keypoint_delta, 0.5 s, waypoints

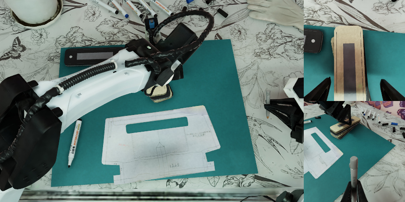R 279 604 244, -72 47 52, 58 -1 81, 8. L 14 647 372, -2 84 54, 99 -6 13, 78. Camera 712, 0 92 39, 100 0 0

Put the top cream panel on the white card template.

R500500500505500506496500494 L500499501493493515485491506
